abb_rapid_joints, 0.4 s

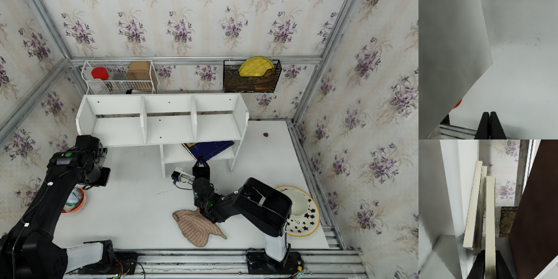R joints 55 108 41 66 53 -89, 348 -31 169, 100 4 1, -1 -1 100, 9. L joints 5 72 65 -67 -12 10, 250 360 171, 27 24 -93, -2 -97 -26, 0. Camera -138 -65 864, 65 0 -76, 0 -100 0
T_ROB_R: MoveAbsJ [54.9,107.8,40.5,66.4,52.9,-89.2], vmax, fine, tool0;
T_ROB_R: g_MoveTo 8.6;
T_ROB_L: MoveAbsJ [4.5,71.7,65.3,-66.8,-12.4,10.0], vmax, fine, tool0;
T_ROB_L: g_MoveTo 0.0;

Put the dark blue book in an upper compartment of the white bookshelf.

T_ROB_R: MoveAbsJ [53.4,107.9,40.2,66.5,55.8,-89.6], vmax, fine, tool0;
T_ROB_R: g_MoveTo 0.0;
T_ROB_L: MoveAbsJ [19.0,77.4,72.2,-77.7,-12.8,28.6], vmax, fine, tool0;
